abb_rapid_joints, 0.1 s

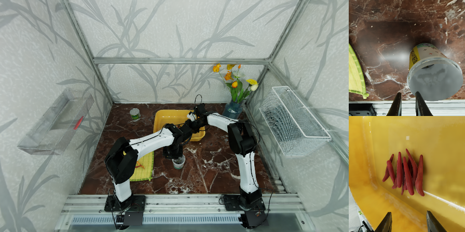R joints 24 129 95 -33 -34 30, 425 -17 59, 8 66 -75, 5 -75 -65, 43. L joints -48 103 80 -69 -1 -46, 205 65 106, -3 4 -100, -5 -100 -3, 17. Camera -128 59 868, 64 -1 -76, 0 -100 0
T_ROB_R: MoveAbsJ [23.6,128.8,95.2,-32.9,-34.3,29.5], vmax, fine, tool0;
T_ROB_R: g_MoveTo 43.3;
T_ROB_L: MoveAbsJ [-48.3,102.8,80.3,-69.3,-1.2,-46.2], vmax, fine, tool0;
T_ROB_L: g_MoveTo 17.4;

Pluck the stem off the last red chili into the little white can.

T_ROB_R: MoveAbsJ [23.8,121.4,91.0,-28.9,-41.1,32.8], vmax, fine, tool0;
T_ROB_R: g_MoveTo 44.4;
T_ROB_L: MoveAbsJ [-46.1,98.4,76.6,-67.9,-0.7,-36.3], vmax, fine, tool0;
T_ROB_L: g_MoveTo 18.3;
